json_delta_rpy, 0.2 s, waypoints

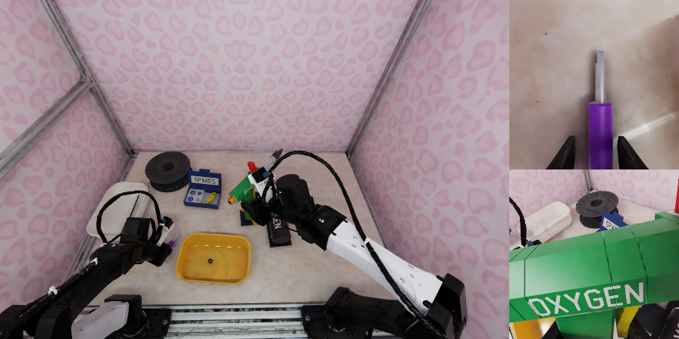R 270 -39 261, 54 68 -49, 71 -68 -17, 45. L 220 268 22, 41 -17 -90, -41 -91 -1, 38. Camera -105 -28 828, 66 -4 -75, -2 -100 3

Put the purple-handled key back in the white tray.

{"right": {"position": {"x": 0.0, "y": 0.0, "z": 0.1}, "grip": 0.00}, "left": {"position": {"x": -5.1, "y": -0.7, "z": -5.3}, "rotation": {"roll": -0.4, "pitch": 1.2, "yaw": 0.0}, "grip": 0.36}}
